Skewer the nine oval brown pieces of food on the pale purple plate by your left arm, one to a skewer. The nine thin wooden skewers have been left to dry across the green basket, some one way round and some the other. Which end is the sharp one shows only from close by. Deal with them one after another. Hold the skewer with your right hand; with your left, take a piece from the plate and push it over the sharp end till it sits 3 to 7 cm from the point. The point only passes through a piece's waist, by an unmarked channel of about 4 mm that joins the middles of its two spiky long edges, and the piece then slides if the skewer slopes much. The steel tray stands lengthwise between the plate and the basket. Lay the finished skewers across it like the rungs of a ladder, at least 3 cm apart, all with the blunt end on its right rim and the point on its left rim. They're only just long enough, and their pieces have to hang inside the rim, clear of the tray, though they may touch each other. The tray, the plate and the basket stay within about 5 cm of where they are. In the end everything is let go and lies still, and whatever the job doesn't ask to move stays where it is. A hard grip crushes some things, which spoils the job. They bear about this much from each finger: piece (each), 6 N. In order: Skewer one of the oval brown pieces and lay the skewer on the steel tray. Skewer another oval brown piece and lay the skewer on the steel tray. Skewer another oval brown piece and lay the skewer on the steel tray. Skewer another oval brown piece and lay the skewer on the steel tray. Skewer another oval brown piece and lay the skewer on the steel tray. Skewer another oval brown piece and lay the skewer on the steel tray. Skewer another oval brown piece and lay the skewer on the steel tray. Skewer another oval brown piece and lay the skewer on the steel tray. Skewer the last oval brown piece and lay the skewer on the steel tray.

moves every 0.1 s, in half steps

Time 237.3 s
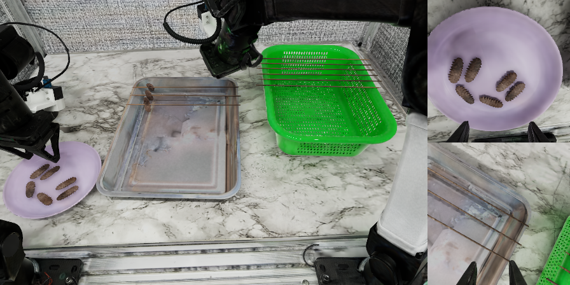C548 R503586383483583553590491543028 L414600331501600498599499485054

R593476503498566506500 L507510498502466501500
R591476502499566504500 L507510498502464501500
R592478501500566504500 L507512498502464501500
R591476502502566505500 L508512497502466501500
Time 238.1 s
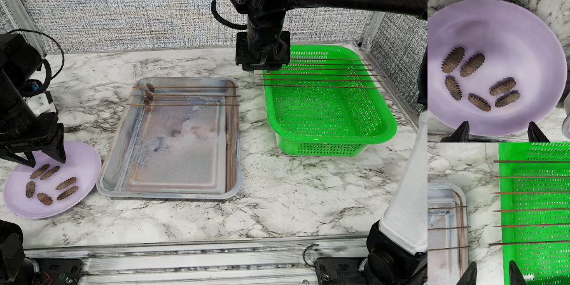C548 R525585382510586550599496486028 L415603331501600498599500517054

R586470505509566505500 L508512497502466501500
R585476502509566504495 L507514498502466501500
R584476504509566504495 L505514498502464501500
R582480503510564502492 L505514498502464501500
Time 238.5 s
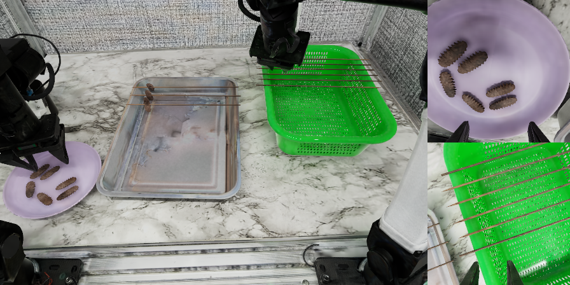C548 R536583382521586546590500457023 L416605331501600498595500532054

R582486503508564501495 L505514498501466503500
R580494503507564498500 L507516498501466503500
R580500503505564498500 L505516498501466503500
R578508502505564498500 L503518497501466503500
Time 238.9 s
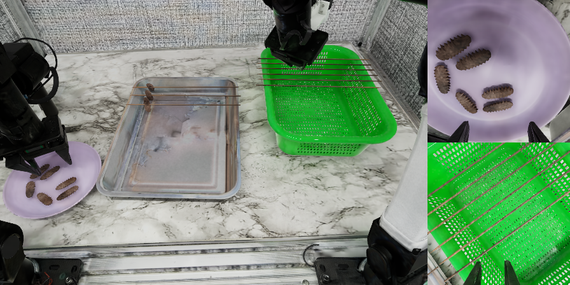C548 R546583382531586540574504433019 L417607331501600499588500547054

R579512500504564495500 L503520497501468503500
R577514499504564495500 L503522497501470503500
R575512499507564494500 L503524499499474502500
R575516499505564493500 L503526499499478502500
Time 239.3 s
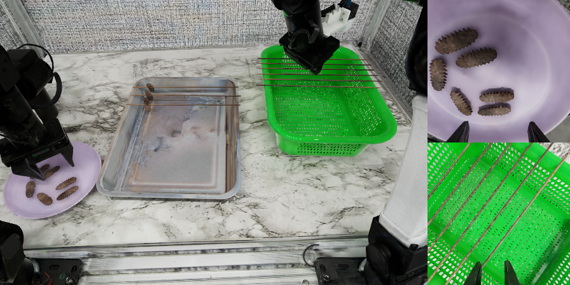C548 R556585382540587530551507414019 L417610331501600499581500558054

R576516497505564493500 L502530501499480502500
R574518496505564491500 L501532498499486502500
R571518493504560491500 L501528498499488502500
R556512493502546490500 L500520500499492502500
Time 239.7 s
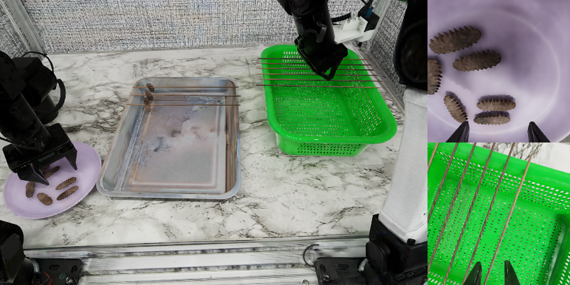C548 R564589382545587520527508404019 L418613331501600499577500564054

R549508495502540490500 L500516500
R547506494502534490500 L501516498
R545506494500532489500 L500516494
R545506494498528489500 L500516494
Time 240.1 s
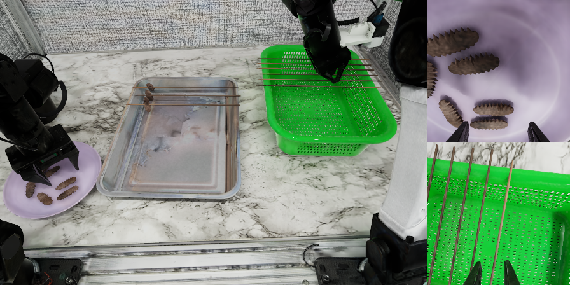C548 R569591382548587513508511401019 L418615331501600500576499565054

R536504494498522489500 L500512494
R534504494496518488500 L500514494
R534502494496518488500 L500514494
R538504495496520488500 L500516494
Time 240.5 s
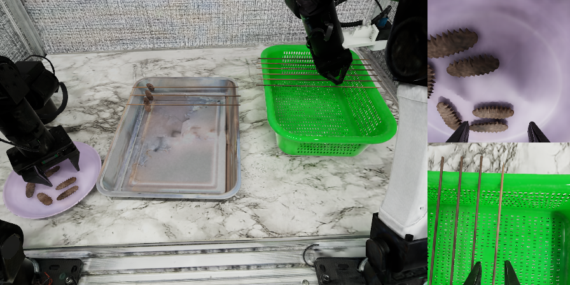C548 R571592382549587510499511401019 L418616331501600500576499565054

R538504495496520488500 L500516494
R533502493496516488500 L500514494
R526500493494510487500 L500510494
R522498493494506487500 L500508494
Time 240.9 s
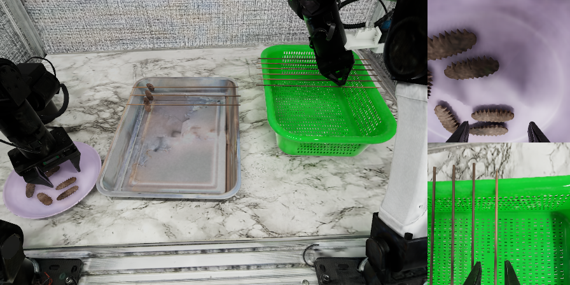C548 R573592382549587507493512401019 L418616331501600500576499565054

R522498493493504489500 L501508492
R521498495493504489500 L501508492
R521498495493502489500 L498506493
R519500494495502490500 L498504495
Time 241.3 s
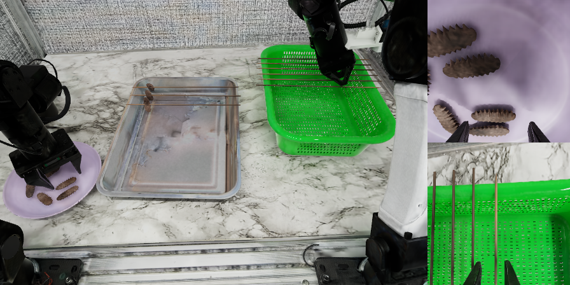C548 R574592382551586506492511401019 L418617331501600499576500565054

R513500494497502492500
R508498497
R503502497
hold
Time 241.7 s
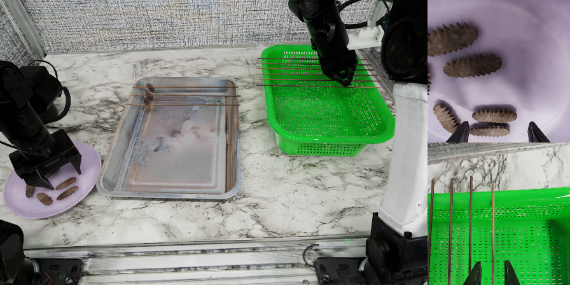C548 R576592381554584504492510401019 L418617330501600499575500566054

hold
hold
hold
hold
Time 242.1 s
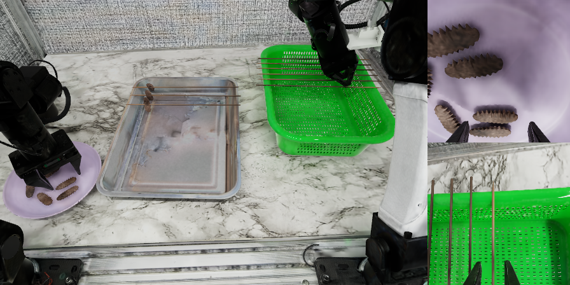C548 R576592381554584504492510401019 L418617330501600499576500566054

L497474501502500501514
L495448502502500501514
L489408507502500501508
L484374513
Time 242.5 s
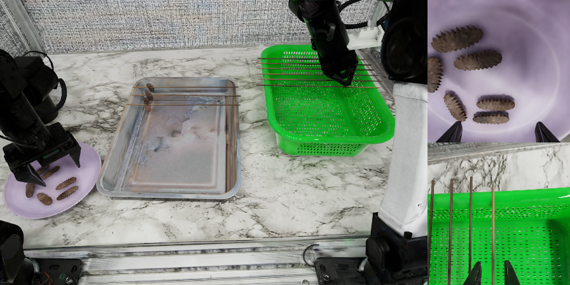C548 R576592381554584504492510401019 L417610332500600500575500566067

L474374512
L466390500
L474434484490504498500
L484466479490504498500
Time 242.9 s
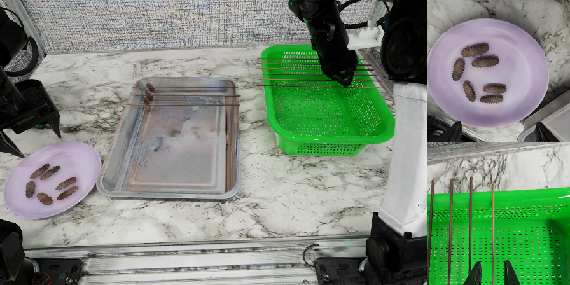C548 R576592381554584504492510401019 L413595335500600503574498567067

L495488479490506498500
L498492489494504500500
L498492495
L498492499
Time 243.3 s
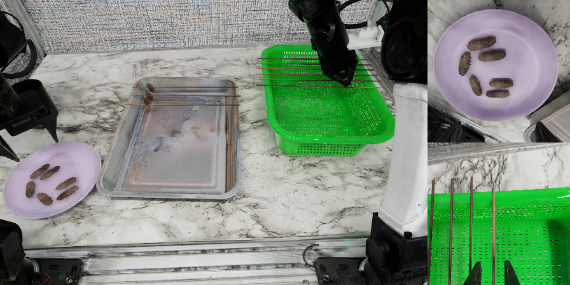C548 R576592381554584504492510401019 L413595333500600499575500566067

L497492501
L499492504
L499496504
hold
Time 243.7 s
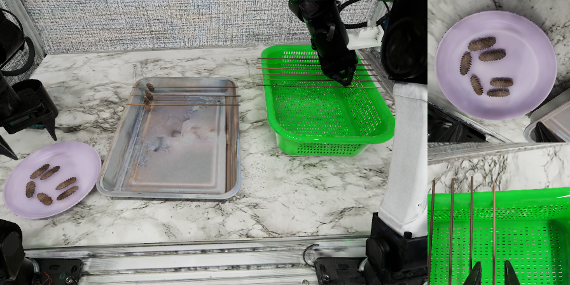C548 R576592381554584504492510401019 L413594333500600499576500565067

hold
hold
hold
L506518496501500498486
L512538492501500498486
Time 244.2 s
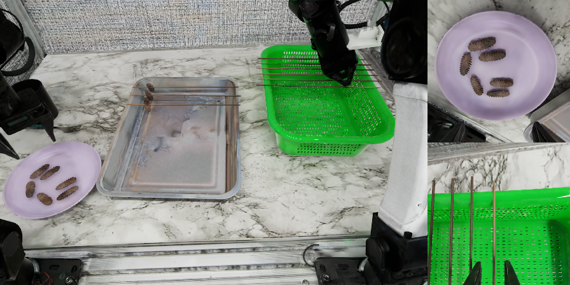C548 R576592381554584504492510401019 L413594333500600499576501565058

L520566486501500498492
L526578482
L526566493
L520556503509498499500
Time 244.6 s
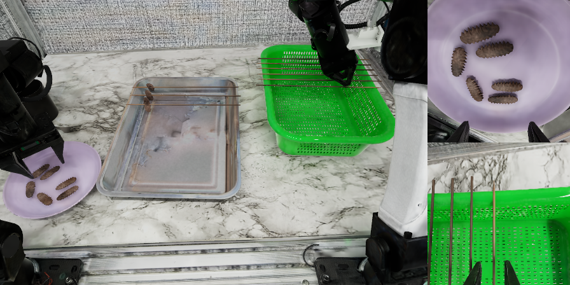C548 R575592381554584504492510401019 L415605329500600495577503564054

L515548510511496500500
L512546509509496499500
L509538505507496498500
L507534505505498498500
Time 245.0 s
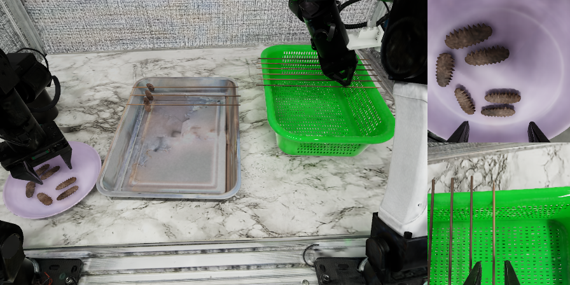C548 R575592381554584504492510401019 L416611329500600498577501564054

L507532503
L506530500
L506526500
L507524498
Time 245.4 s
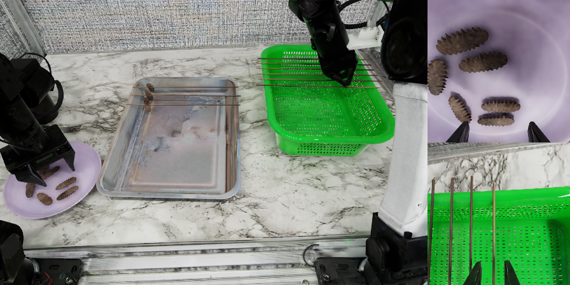C548 R575592381554584504492510401019 L416614330500600499577500564054

L507526498
L507528494
L507524494
L506518496
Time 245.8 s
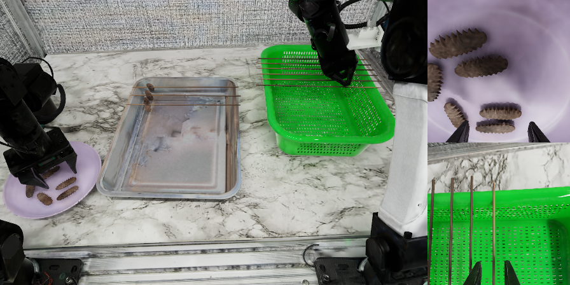C548 R575592381554584504492510401019 L416616330500600499577500564054

L506514496
L507512494
L507512492
L507512492
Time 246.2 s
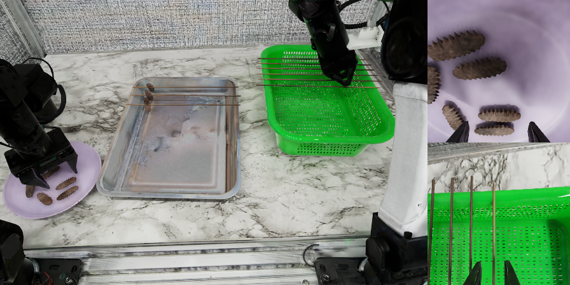C548 R575592381554584504492510401019 L416617330500600500577500564054

L507508494
L505504498
L504502500
hold
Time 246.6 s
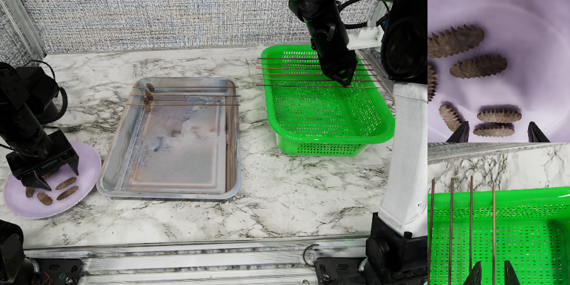C548 R575592381554584504492510401019 L417617330501600499576500565054

hold
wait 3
R501510503494498500500 L503506499
R502520505489498500500 L505514498
R502530505489498502500 L505518498
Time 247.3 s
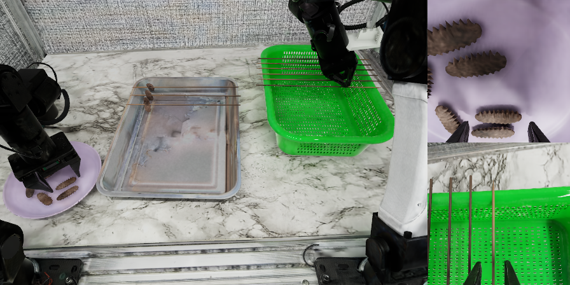C548 R576594381554584503492508401019 L418619329501600499576500565054

R500534504489498500500 L503518499
R499530504493498502500 L500514504
R498530506 L500514506
R498528506 L500510504
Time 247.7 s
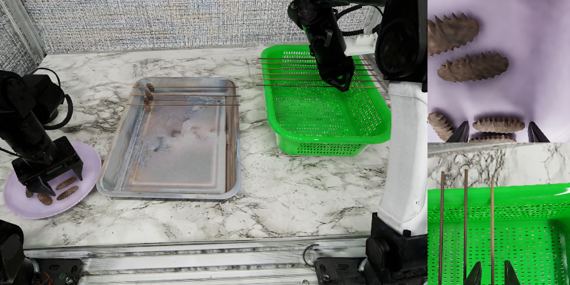C548 R576597382553584500491506401019 L418621329501600498576500565054

R499522504 L500504504
R499516504 L500502504502500501495
R499512504 L499502502502500501495
R499512502
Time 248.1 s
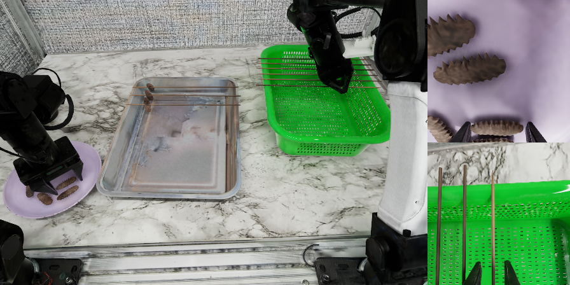C548 R576598382553585500491506401019 L418621329501600499576500565050

R499512502
R499510502
R500506500
R500502500500500500495 L498500499499500502492
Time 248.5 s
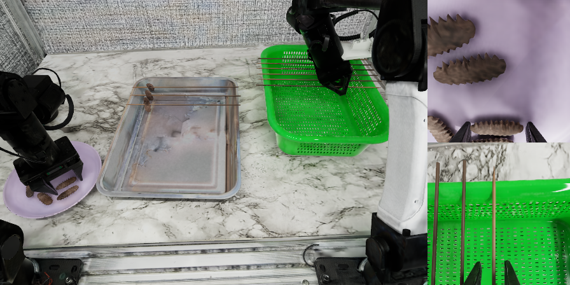C548 R576600382553585500492505400018 L418621329501600499576500565048

R500498500500500500495 L498500499499500502492
R500498500500500500492
R500498500500500500493
R500498500500500500495
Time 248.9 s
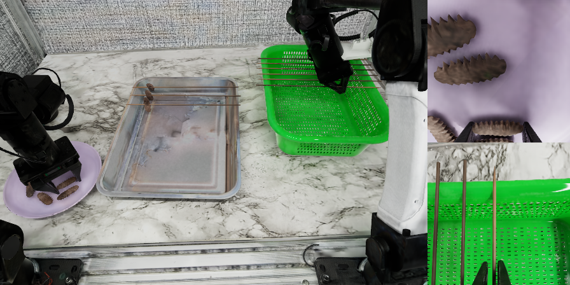C548 R576600382553585500492505400006 L418621329501600500576500565043

R500498500500500500495
R500498500500500500495
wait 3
R500494500500500500506 L500496500
R500490500 L500490500
R501478498 L500480500
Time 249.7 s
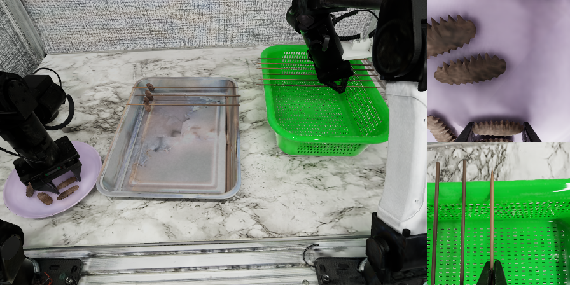C548 R576600382553585500492504400001 L418621329500600500576500565043

R501468498 L500470500
R500462500 L500462500
R501464498 L500458506
R501472496 L501464509
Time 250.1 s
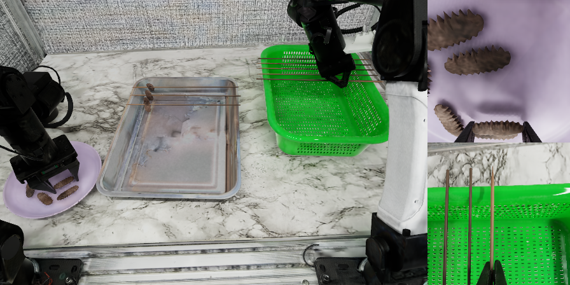C548 R576596382553585500492505400001 L418619328500600497576502565043

R502482494 L501472509
R501486496 L501480509
R501486498 L500480511507500498500
R500486500 L501480513507500498500
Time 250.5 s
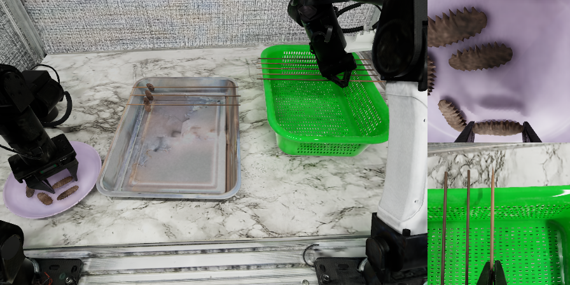C548 R576595382553585499492504400001 L418618328500600496576503565043

R500486500 L501480513507500498500
R500488500 L500484511507500498500
R500490500 L500490506
R500492500
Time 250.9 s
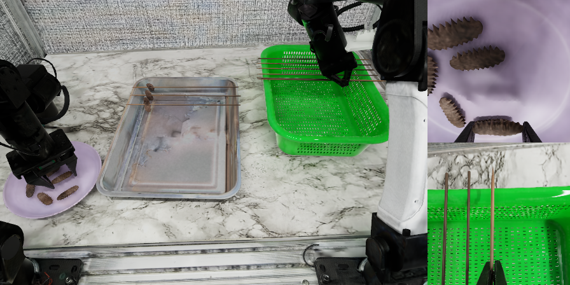C548 R576595382553585499492503400001 L418616329500600500576500565043

R499492502
R499494502
R500494500
R500496500
R500496500
R500496500
R500496500
hold
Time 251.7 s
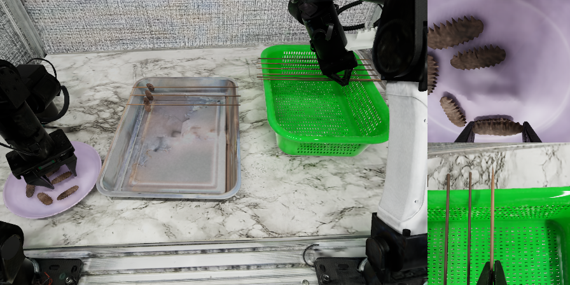C548 R576594382553585499492504400001 L418616329500600499576500565043

hold
hold
hold
hold
R496478494503496499500 L500478504499504502500
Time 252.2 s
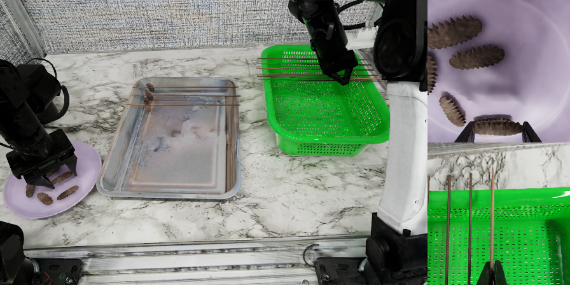C548 R576594382553585500492504400001 L418615329501600500577500564043

R489456489507492498500 L502456505497508501500
R471450485504476500500 L502446511496520505500
R457456484503464499500 L502450507491534507500
R442480484497452497500 L502466501487544512500
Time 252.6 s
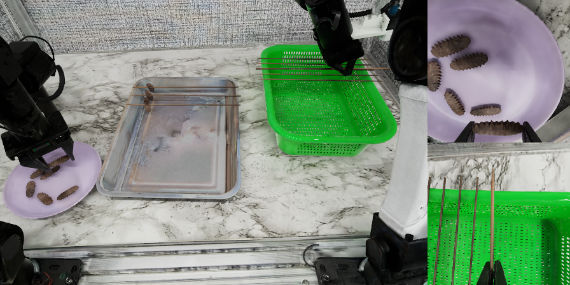C548 R572585379552585509502509400001 L419607334500600502582498557043

R434500494495446496500 L500478500483550517500
R435508501495444496500 L497486501484554520500
R436506506497444497500 L496486505486554520500
R435502508499442497500 L493488508488554521500
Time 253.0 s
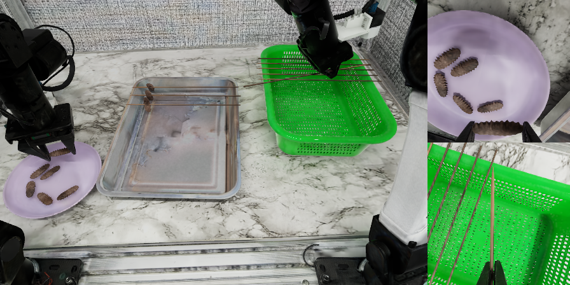C548 R564585377549585518526505404001 L420603336495600499592505538043

R433500509499442497500 L493488512490556522500
R431502508499442497500 L492490514492556521500
R428504509498442499500 L494490515492556521500
R425506506498442499500 L494490517494556521500
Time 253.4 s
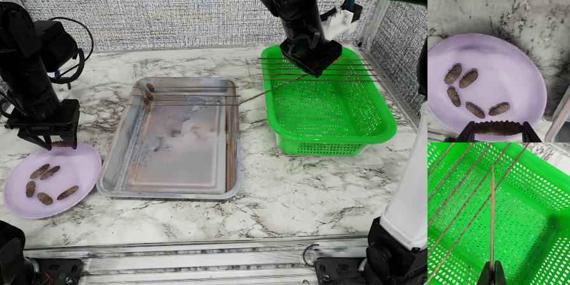C548 R554584376543585531555503416001 L420600340487599500599513510043

R423504505499440502500 L495490518496556522500
R421504504501440503500 L495490519496556522500
R421504506501440503500 L494490521498556523500
R418506507503440503500 L495490526500554523500
